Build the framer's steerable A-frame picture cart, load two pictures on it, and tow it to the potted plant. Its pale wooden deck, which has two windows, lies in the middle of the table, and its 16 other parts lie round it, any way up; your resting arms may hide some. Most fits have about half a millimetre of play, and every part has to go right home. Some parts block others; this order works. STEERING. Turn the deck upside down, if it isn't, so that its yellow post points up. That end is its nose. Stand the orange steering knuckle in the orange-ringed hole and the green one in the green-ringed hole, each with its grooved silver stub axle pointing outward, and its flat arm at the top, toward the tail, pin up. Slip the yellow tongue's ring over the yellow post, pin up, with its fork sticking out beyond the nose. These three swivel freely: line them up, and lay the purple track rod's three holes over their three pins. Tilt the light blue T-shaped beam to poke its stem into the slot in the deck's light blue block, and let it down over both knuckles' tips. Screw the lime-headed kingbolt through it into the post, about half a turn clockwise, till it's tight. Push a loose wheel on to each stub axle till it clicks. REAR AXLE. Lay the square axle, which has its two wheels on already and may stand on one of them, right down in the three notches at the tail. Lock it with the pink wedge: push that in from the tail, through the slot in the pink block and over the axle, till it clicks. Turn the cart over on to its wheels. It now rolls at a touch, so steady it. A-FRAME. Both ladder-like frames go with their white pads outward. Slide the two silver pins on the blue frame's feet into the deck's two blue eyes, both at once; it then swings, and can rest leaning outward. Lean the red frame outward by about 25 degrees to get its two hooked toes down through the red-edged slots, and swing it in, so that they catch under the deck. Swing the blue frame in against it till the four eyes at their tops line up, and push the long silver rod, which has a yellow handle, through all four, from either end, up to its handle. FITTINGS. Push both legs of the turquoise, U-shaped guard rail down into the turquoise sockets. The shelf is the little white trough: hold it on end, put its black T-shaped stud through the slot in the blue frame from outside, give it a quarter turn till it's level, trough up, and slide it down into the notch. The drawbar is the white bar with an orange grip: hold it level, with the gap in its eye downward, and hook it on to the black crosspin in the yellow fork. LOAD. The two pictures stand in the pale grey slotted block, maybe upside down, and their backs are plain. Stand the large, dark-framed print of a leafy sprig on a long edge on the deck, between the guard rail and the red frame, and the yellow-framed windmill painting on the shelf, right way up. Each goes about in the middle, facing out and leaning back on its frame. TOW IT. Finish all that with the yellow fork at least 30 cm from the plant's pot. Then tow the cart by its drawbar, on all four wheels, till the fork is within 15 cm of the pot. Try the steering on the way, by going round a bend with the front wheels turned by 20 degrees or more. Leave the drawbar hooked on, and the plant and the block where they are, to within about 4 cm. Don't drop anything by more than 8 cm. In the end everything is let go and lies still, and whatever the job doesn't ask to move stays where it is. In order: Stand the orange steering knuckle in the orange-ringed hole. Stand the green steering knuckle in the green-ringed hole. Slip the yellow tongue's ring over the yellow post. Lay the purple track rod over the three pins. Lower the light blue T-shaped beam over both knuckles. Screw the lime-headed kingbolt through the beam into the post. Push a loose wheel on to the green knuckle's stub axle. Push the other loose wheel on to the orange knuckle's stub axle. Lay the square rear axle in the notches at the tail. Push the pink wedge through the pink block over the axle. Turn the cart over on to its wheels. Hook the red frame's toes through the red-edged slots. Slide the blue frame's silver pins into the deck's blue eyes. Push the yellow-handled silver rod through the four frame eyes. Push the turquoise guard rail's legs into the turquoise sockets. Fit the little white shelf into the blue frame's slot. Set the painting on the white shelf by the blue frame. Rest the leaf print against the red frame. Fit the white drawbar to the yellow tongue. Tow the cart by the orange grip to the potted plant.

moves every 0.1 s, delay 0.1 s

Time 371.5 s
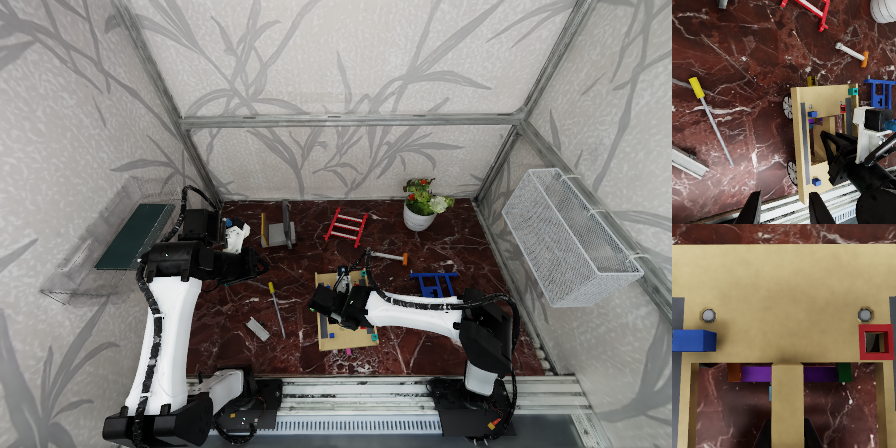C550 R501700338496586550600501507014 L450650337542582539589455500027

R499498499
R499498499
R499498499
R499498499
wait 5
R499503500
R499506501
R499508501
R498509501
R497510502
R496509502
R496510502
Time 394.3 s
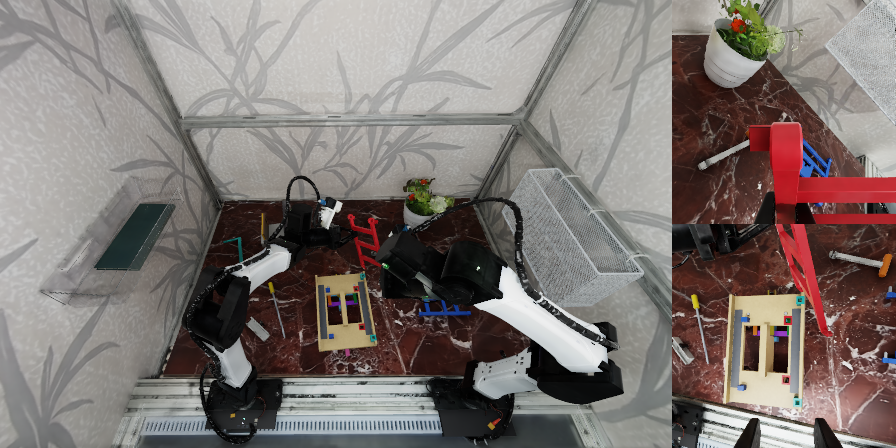C550 R521647325481587546598516512030 L511670380591528531541437434010

R456552479502507483500
R456555479502507489506 L505482488506506506491
R455556479502506493506 L510465477512512512491
R455559481503506496500 L516454464519519518491
R455563482503505497500 L518447456525524521491
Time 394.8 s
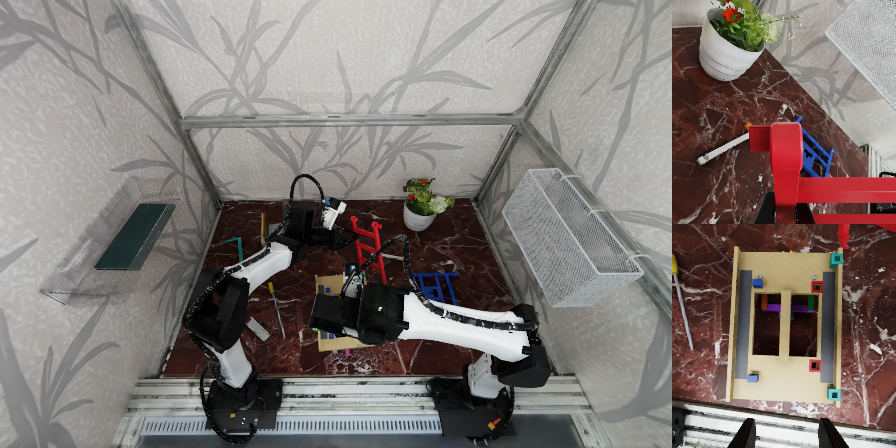C550 R503666315492589546599504510036 L513667377591533526541443429010

R458568484503505497500 L515469451526525524491
R460570485503504497500 L512497450524524528491
R466565487504503498500 L509528451522523530491
R471560489504503498500 L508542453522523531491
R484540494504502498500 L503545466518518524491
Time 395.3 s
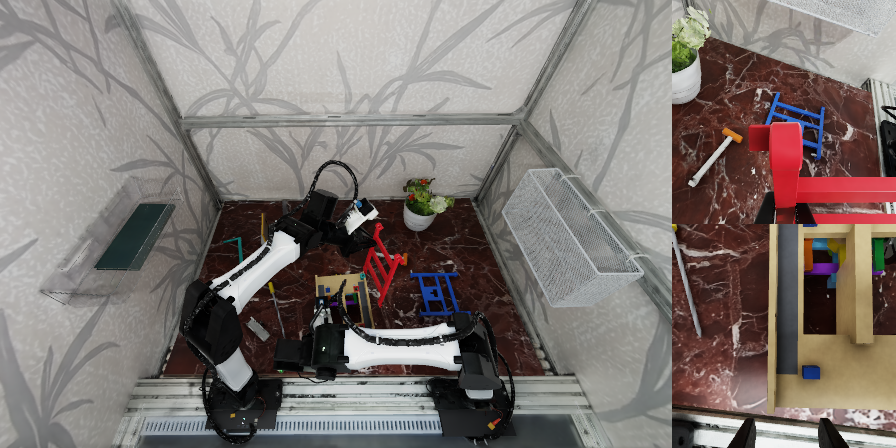C550 R485692307493589546600503508036 L523658358585552508519485403010

R494523500504502497500 L500543479515513518491
R502512503504502496500 L495539492509506512491
R506509504504501495500 L493535499504502508491
R507509503504501494500 L496519503503500504491
R508510503503501494500 L499507504
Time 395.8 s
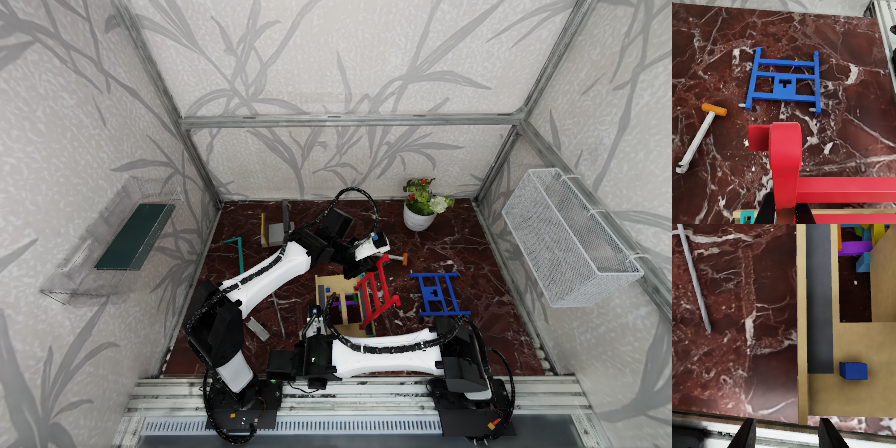C550 R481695306491588546600507507036 L523672351577564505508498400010

R508510502503500494500 L500502504
R508509501502500494500 L499502503
R507506500501500495500 L499503502
R504503500 L499503501
R502500500 L499503501
